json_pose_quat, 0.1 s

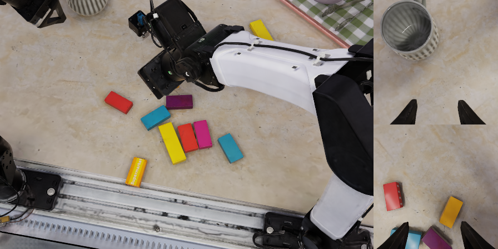R 272 49 89, 33 45 -83, 82 -57 2, 66. L 366 303 112, 38 -24 -89, -57 -82 -3, 50. Camera -111 -66 717, 40 6 -92, 17 -99 1
{"right": {"position": [0.272, 0.049, 0.089], "rotation": [0.126, -0.846, -0.447, -0.261], "gripper": 0.066}, "left": {"position": [0.366, 0.303, 0.112], "rotation": [0.056, 0.928, -0.292, 0.223], "gripper": 0.050}}

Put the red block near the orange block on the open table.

{"right": {"position": [0.255, 0.076, 0.084], "rotation": [0.123, -0.831, -0.495, -0.221]}, "left": {"position": [0.358, 0.298, 0.111], "rotation": [0.064, 0.925, -0.324, 0.190], "gripper": 0.049}}
